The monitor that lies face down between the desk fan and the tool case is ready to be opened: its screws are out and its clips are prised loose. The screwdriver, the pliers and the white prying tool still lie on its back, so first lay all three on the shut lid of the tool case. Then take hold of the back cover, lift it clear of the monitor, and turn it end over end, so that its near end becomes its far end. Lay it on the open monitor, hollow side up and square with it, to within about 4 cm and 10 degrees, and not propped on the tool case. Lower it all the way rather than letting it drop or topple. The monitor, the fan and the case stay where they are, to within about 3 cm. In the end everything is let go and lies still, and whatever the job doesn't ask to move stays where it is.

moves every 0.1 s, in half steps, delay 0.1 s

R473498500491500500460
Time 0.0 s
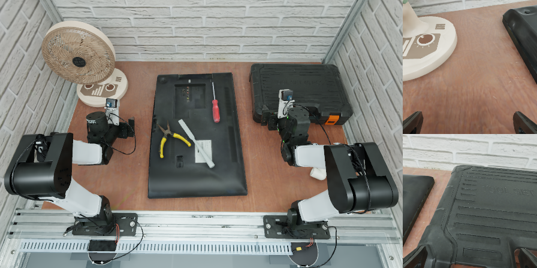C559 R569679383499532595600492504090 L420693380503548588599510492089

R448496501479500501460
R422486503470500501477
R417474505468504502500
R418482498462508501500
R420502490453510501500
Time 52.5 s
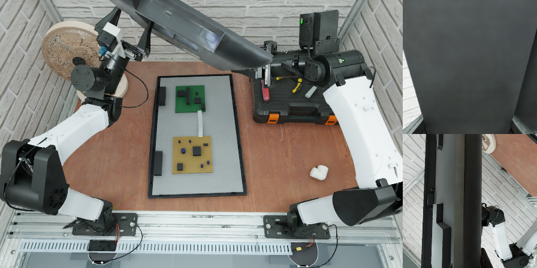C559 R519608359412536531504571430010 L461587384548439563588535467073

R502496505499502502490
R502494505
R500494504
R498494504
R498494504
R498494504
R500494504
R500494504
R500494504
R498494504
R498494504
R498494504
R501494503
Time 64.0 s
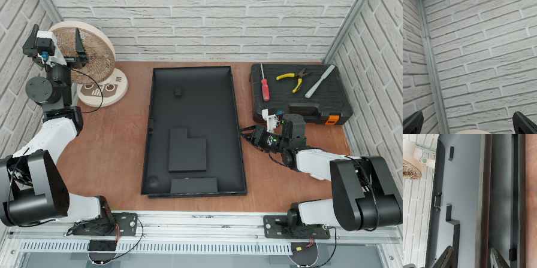C559 R536685357427544552555583507035 L404601390497449586596523517089

R527482442482488500500
R517480453486488502500
R505494464488488501500
R498502472490490502500
R495506479492492503500
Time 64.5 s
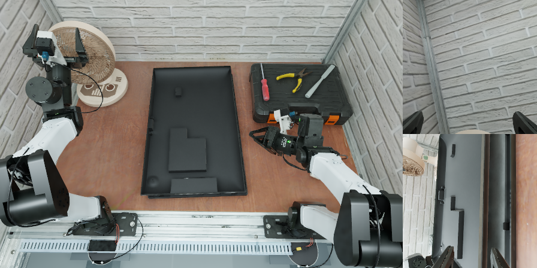C559 R543679350427547549556583504035 L404601390497449586596523517089

R496502487496494503500
R496498491
R496496494
R498496495
R499496497
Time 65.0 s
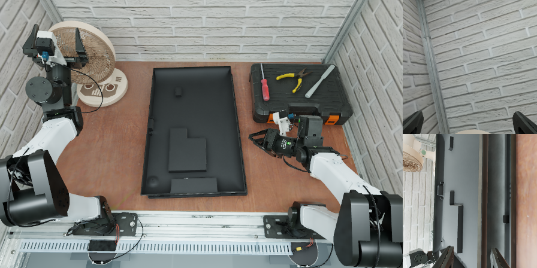C559 R542680348425548546555583503035 L404601390497449586596523517089

R498496499
hold
hold
hold
hold
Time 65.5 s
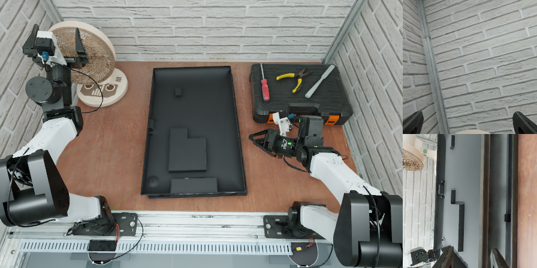C559 R542680348425547546555583504035 L404601390497449586596523517089

hold
hold
hold
hold
hold
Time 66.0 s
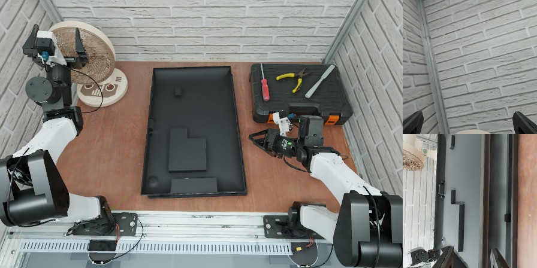C559 R542680348425547546555583504035 L404601390497449586596523517089

hold
hold
hold
hold
hold
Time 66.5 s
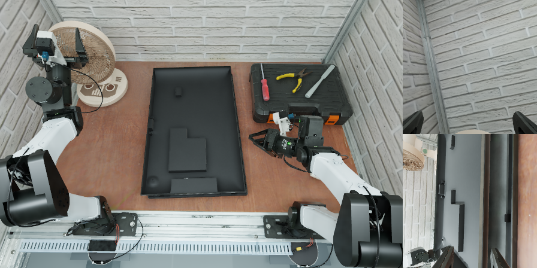C559 R542680348425547546555583504035 L404601390497449586596523517089

done
